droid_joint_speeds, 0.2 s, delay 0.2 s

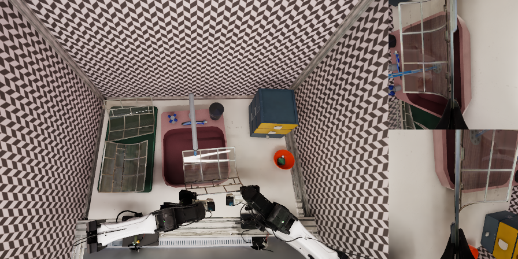R joints 49 41 49 -66 13 -51, 148 -192 186, 49 24 -84, 86 4 51, 1. L joints -79 71 65 -56 -24 22, 128 31 207, 47 -34 -81, -87 -3 -50, 0. Camera 89 27 1150, 35 0 -94, -1 -100 0

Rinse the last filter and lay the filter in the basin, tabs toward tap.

[0.00, 0.00, 0.01, -0.01, 0.00, 0.00, 1.00, 0.00, 0.00, 0.01, -0.01, 0.00, 0.00, 1.00]
